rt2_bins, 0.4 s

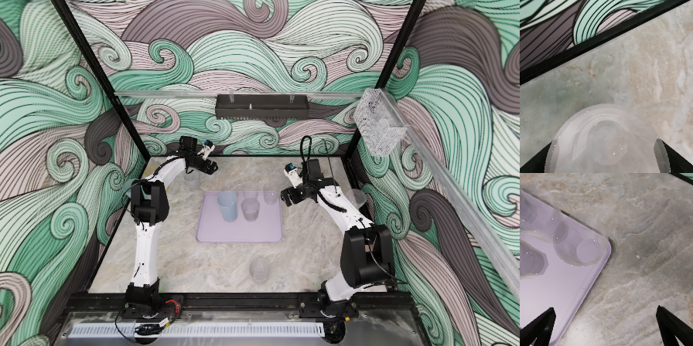R 385 -203 152, 49 29 -82, 51 -86 0, 96. L 606 187 81, 54 -32 -78, -50 -87 1, 83. Camera -130 -64 879, 65 0 -76, 0 -100 0

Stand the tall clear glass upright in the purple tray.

0 107 98 126 129 128 100 1 116 122 140 128 128 120 65
